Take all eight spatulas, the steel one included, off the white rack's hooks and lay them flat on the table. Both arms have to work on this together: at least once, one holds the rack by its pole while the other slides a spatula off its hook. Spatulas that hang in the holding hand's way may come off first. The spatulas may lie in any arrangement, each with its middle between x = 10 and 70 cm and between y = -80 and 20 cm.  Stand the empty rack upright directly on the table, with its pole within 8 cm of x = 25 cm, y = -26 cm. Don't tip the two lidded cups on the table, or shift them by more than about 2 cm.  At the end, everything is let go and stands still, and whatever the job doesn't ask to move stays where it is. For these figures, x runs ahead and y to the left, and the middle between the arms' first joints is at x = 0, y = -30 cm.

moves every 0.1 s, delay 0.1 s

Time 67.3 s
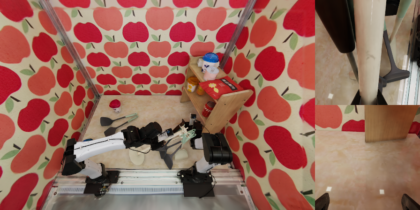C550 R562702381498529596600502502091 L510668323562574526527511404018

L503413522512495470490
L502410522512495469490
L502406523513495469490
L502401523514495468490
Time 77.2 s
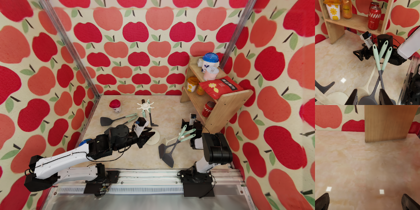C550 R562702381498529596600502502091 L495640324579535550556489418029

L556532511485482518500
L555540512488481519500
L547549511492480519500
L540553510495480518500
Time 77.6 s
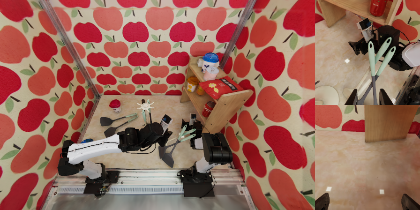C550 R562702381498529596600502502091 L518648327565555552568489428029

L528548509497481515500
L522540509498483513500
L512528508500486509500
L506520506500489507500
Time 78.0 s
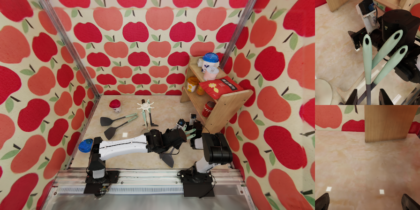C550 R562702381498529596600502502091 L532661329548566558578497438029

L498515504501493505500
L497511503501495504500
L496510502501496503500
L497510502501496503500
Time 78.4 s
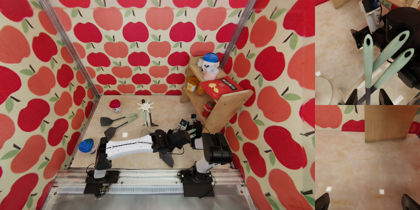C550 R562702381498529596600502502091 L533663330543568560581499442029

L498509501501497503500
L498509501501497503500
L499509501501498502500
L500507501
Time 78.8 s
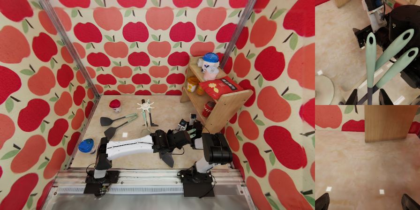C550 R562702381498529596600502502091 L532664330541568561583501444029

L500504501
L500503500
L500504500
L501503499
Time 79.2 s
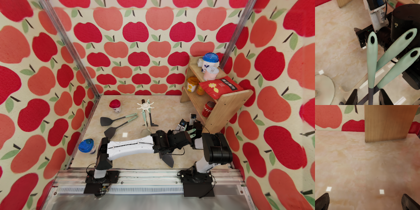C550 R562702381498529596600502502091 L532665330540568562583501445029

L500503499
hold
hold
hold
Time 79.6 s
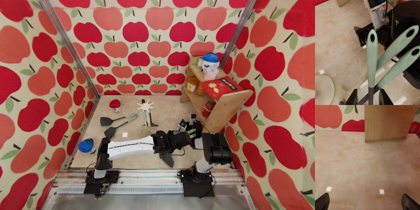C550 R562702381498529596600502502091 L532666330540568562583502444029

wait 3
L502499502
L504499504
L509499510
L514499516499501500500
